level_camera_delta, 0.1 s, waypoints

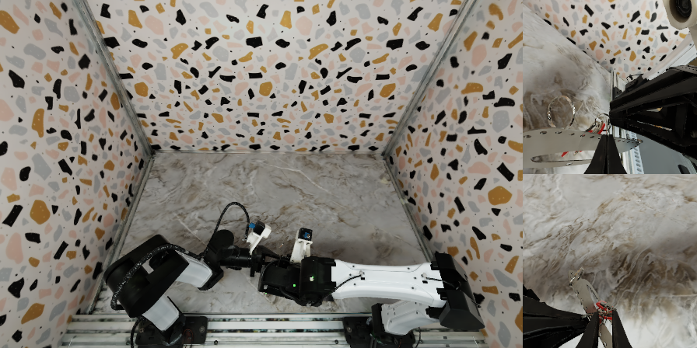R 101 718 279, -1 73 68, 97 16 -16, 13. L 68 735 283, 100 8 -4, 3 -66 -75, 2. Camera 875, 1 76 64, 100 -2 0

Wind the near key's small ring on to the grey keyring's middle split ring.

R498501499500500502499 L500499504501498500498
